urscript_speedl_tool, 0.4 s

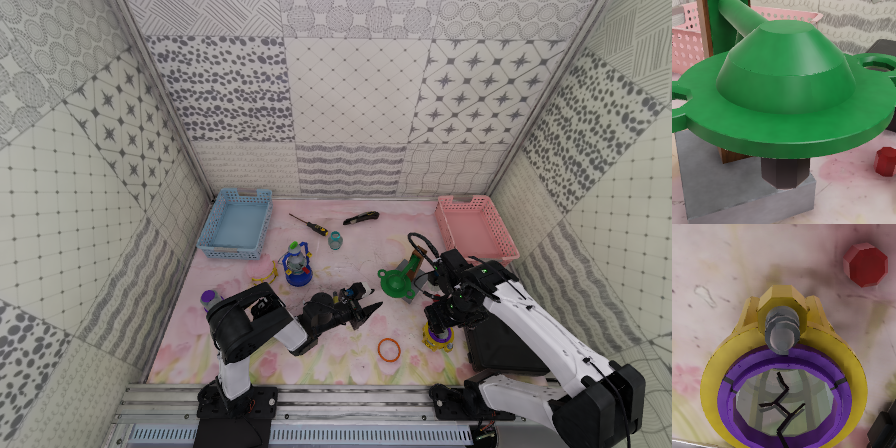R 298 748 274, 0 100 -1, 96 0 27, 81. L 116 767 352, 89 10 44, 44 0 -90, 40. Camera 886, 1 77 63, 100 -1 0

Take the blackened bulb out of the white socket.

speedl(in_tool([0.010, 0.000, 0.022, 0.00, 0.04, -0.02]), a=5) # right
rq_move(36) # right
speedl(in_tool([-0.009, -0.002, 0.028, 0.02, -0.03, -0.02]), a=5) # left
rq_move(148) # left
